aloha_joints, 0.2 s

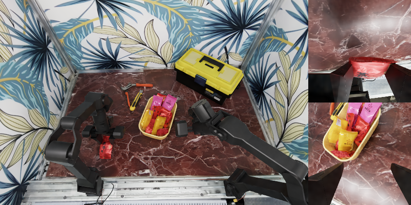R joints 41 66 55 -44 1 30, 227 -108 175, 43 36 -82, 26 -93 -27, 74. L joints -7 96 64 -83 6 -1, 182 263 86, -43 -5 -90, -8 -99 9, 39. Camera -109 24 869, 55 2 -83, 0 -100 -2
[-0.131, 1.675, 1.120, -1.452, 0.101, -0.011, 0.46, 0.718, 1.151, 0.956, -0.773, 0.010, 0.524, 0.87]

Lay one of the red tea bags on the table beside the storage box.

[-0.128, 1.695, 1.072, -1.383, 0.104, -0.004, 0.00, 0.790, 1.318, 1.088, -0.842, 0.050, 0.594, 0.93]
